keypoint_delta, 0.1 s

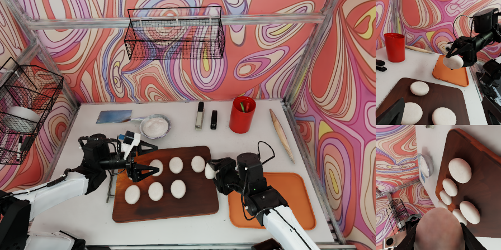R 59 681 357, -59 50 63, 17 84 -51, 53. L -136 642 378, 99 11 12, 14 -22 -97, 98. Camera 854, -3 78 63, 100 4 0

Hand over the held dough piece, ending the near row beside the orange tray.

R473481520478477474457414527 L515491509495455490507448502
